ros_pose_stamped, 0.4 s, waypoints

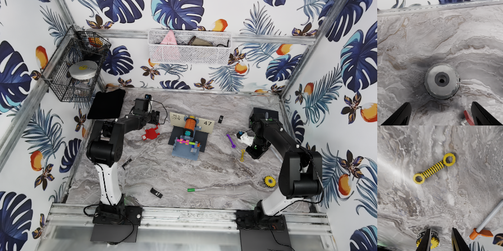R 278 -311 82, -2 -15 -99, 69 -72 9, 25. L 517 232 58, 70 -8 -71, -11 -99 0, 74. Camera -144 17 936, 56 0 -83, 3 -100 2
right_pose: {position: {x: 0.2776, y: -0.3108, z: 0.0824}, orientation: {x: 0.927, y: 0.367, z: -0.038, w: 0.065}}
right_gripper: {position: 0.0251}
left_pose: {position: {x: 0.5174, y: 0.2319, z: 0.0576}, orientation: {x: 0.924, y: -0.054, z: 0.378, w: 0.020}}
left_gripper: {position: 0.0735}

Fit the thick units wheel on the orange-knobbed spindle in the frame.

right_pose: {position: {x: 0.2999, y: -0.4061, z: 0.0761}, orientation: {x: 0.956, y: 0.274, z: 0.022, w: 0.104}}
right_gripper: {position: 0.0256}
left_pose: {position: {x: 0.5173, y: 0.2320, z: 0.0577}, orientation: {x: 0.924, y: -0.053, z: 0.378, w: 0.020}}
